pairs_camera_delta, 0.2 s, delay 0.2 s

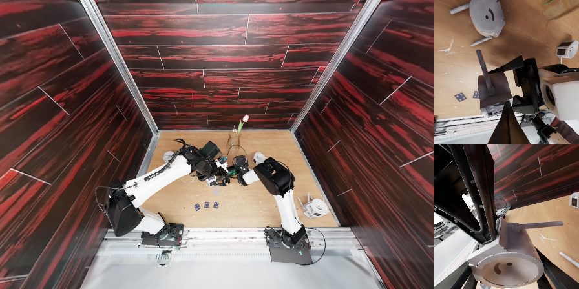R -30 192 721, -92 31 -24, -35 -39 85, 72. L -25 156 680, 28 45 85, 89 -44 -6, 0. Camera 795, -1 -63 -78

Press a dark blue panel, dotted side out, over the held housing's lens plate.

R: position x=+0 y=+1 z=-1 rotation rx=+0.5 ry=-0.3 rz=+0.1 grip=-41 | L: position x=-25 y=+20 z=+15 rotation rx=-7.9 ry=-14.9 rz=+8.8
